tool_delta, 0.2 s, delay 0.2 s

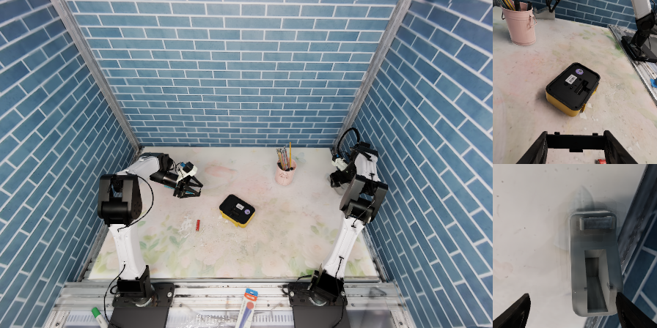R 467 831 595, -2 99 17, 96 -3 28, 83. L -193 752 498, 90 42 -12, -4 -20 -98, 52. Camera 899, 1 76 65, 100 -1 0

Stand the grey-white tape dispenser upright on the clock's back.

R520512489494510498501 L500500500500500500496
